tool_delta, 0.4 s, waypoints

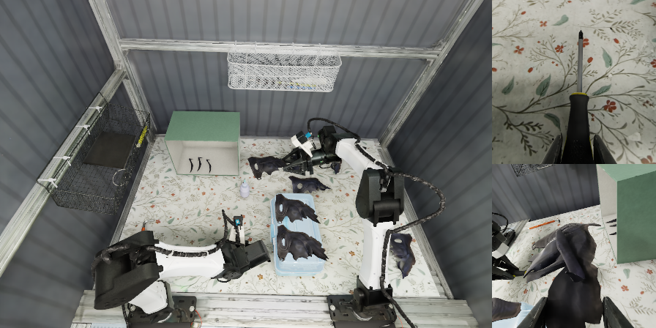R 150 689 549, -96 27 -7, 0 25 97, 46. L -23 830 304, 3 77 63, 100 0 -5, 24. Camera 877, 1 78 62, 100 -1 0

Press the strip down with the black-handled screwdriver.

R500500500500500500489 L507492495505499502489
